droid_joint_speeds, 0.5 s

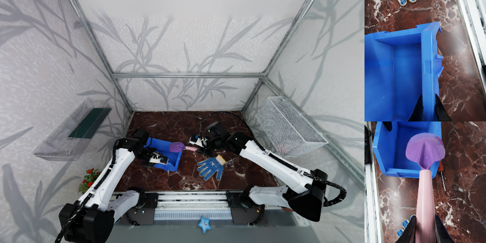R joints 41 79 70 -48 -20 -29, 226 -30 206, 16 60 -78, 97 -24 1, 24. L joints -9 67 56 -73 25 95, 177 203 152, 2 -42 -91, -96 25 -14, 11. Camera -45 62 789, 64 0 -77, -1 -100 0

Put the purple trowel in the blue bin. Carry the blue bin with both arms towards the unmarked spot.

[0.00, -0.01, -0.02, 0.02, 0.00, 0.02, 1.00, 0.01, 0.00, 0.00, 0.00, 0.00, 0.02, 1.00]
